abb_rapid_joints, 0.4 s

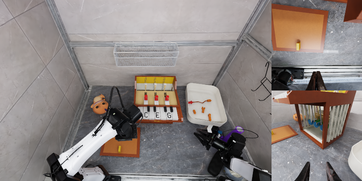R joints -16 69 9 38 -67 -19, 268 -225 132, 60 78 -15, 79 -61 -2, 29. L joints -39 73 76 -83 -4 -46, 183 168 208, 17 -7 -98, 11 -99 9, 3. Camera -102 92 877, 67 7 -73, 8 -100 -2
T_ROB_R: MoveAbsJ [-16.4,69.1,9.4,37.8,-67.3,-19.0], vmax, fine, tool0;
T_ROB_R: g_MoveTo 29.4;
T_ROB_L: MoveAbsJ [-39.1,73.3,75.8,-83.0,-3.6,-45.7], vmax, fine, tool0;
T_ROB_L: g_MoveTo 2.9;

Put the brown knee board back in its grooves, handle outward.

T_ROB_R: g_MoveTo 29.8;
T_ROB_L: MoveAbsJ [-29.6,72.6,66.2,-81.2,1.9,-33.3], vmax, fine, tool0;
T_ROB_L: g_MoveTo 3.6;
